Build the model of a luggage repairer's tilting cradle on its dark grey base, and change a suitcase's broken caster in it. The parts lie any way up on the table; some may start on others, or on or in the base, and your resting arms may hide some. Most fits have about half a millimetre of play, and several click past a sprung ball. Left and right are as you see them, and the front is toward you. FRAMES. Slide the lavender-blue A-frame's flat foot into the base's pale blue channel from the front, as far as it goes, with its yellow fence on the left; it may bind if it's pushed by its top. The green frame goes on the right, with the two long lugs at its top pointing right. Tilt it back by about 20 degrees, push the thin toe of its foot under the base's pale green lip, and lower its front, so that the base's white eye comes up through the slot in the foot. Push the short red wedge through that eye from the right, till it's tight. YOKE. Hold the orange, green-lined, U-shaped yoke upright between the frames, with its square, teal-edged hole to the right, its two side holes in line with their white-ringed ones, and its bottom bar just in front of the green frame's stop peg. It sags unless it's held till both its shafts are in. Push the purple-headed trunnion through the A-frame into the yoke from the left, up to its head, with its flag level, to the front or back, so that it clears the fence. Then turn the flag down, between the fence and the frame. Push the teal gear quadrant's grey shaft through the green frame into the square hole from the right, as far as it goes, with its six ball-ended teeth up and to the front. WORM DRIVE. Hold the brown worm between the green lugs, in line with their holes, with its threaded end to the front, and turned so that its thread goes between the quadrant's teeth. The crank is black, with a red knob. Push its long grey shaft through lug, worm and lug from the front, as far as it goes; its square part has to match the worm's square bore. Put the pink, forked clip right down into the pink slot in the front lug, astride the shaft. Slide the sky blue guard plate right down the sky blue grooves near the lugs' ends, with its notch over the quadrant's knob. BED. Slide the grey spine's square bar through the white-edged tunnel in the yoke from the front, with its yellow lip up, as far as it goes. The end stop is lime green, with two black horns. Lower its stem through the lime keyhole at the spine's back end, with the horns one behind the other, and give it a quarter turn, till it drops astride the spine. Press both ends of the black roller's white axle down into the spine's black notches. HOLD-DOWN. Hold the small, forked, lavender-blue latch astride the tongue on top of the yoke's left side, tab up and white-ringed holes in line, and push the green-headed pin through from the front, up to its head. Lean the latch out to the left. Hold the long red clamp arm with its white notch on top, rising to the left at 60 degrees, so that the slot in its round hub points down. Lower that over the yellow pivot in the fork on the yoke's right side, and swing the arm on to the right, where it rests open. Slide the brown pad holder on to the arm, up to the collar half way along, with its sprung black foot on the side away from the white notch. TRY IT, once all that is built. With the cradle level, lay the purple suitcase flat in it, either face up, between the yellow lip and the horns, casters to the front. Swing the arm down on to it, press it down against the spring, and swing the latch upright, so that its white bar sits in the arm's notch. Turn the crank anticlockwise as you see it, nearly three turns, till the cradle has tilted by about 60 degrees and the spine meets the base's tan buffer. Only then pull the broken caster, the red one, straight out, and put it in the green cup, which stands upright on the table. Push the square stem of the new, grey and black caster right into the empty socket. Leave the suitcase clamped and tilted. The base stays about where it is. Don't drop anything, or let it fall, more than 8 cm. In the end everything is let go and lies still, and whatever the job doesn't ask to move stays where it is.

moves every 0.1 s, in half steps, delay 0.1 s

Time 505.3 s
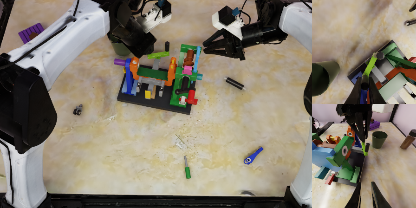C566 R537649357410544504505501600021 L498654355536590524560497420014

L505502493493542495500
L507498491494536497500
L509498489494530497500
L506500487494524497500
